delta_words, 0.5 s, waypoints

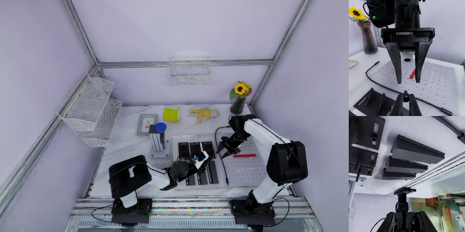R 229 726 339, -56 76 -31, 48 0 -88, 29. L 162 705 308, 88 5 47, 47 2 -88, 8. Camera 879, -2 76 65, 100 3 0

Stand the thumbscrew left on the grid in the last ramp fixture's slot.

R right 86 down 3 away 22 tipaway 13 ccw 6 tipright 20 open 1 L right 3 down 42 near 22 tipnear 7 cw 8 tipleft 26 close 8
